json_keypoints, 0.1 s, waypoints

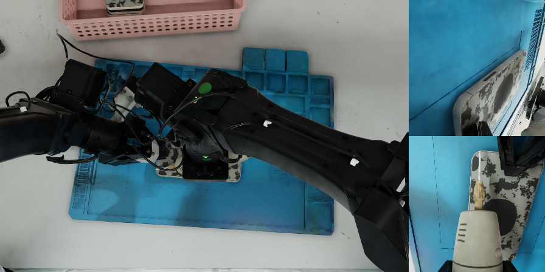R 218 -9 80, 2 2 -100, 100 -1 2, 35. L 251 67 21, -8 -80 -60, -6 -60 80, 0. Camera -5 -6 859, 32 0 -95, 0 -100 0
{"right": {"points": [216.0, -11.1, 200.2, 190.8, -8.5, 79.7, 246.2, -9.1, 80.8]}, "left": {"points": [260.2, 162.2, 93.1, 249.9, 60.6, 29.3, 251.2, 72.5, 13.3]}}

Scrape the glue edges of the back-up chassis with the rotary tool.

{"right": {"points": [215.8, -24.6, 187.0, 204.3, -26.6, 67.2, 224.3, -27.2, 66.9]}, "left": {"points": [259.1, 164.1, 92.1, 249.9, 64.4, 25.2, 250.9, 76.8, 9.5]}}
